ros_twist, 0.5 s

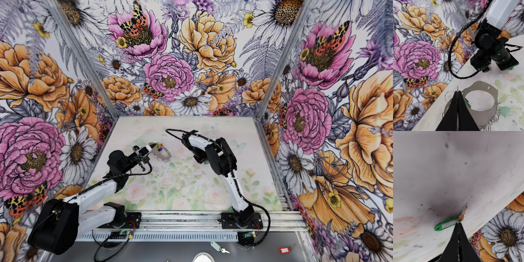R 336 -153 25, 3 -53 -85, 54 -71 46, 1. L 307 149 220, 74 -67 -2, -56 -60 -56, 2. Camera -149 -83 875, 65 1 -76, 0 -100 0

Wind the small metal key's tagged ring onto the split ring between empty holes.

right_twist: {linear: {x: -0.003, y: -0.001, z: 0.052}, angular: {x: 0.60, y: -0.23, z: 0.17}}
right_gripper: {position: 0.000}
left_twist: {linear: {x: 0.000, y: 0.000, z: 0.000}, angular: {x: 0.00, y: 0.00, z: 0.00}}
left_gripper: {position: 0.000}
